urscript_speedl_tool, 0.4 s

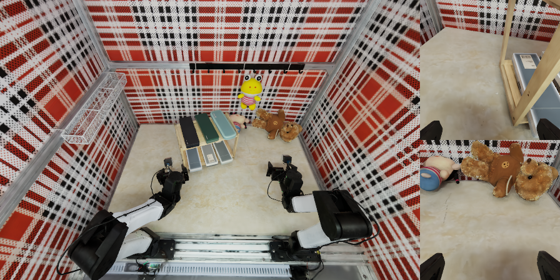R 361 771 477, 8 27 96, 100 -5 -7, 86. L -183 747 435, -19 35 92, 98 -4 21, 86. Camera 882, 0 77 64, 100 0 0

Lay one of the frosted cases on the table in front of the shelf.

speedl(in_tool([0.000, 0.000, 0.000, 0.00, 0.00, 0.00]), a=5) # right
rq_move(0) # right
speedl(in_tool([-0.068, 0.101, -0.068, -0.02, -0.48, 0.04]), a=5) # left
rq_move(0) # left
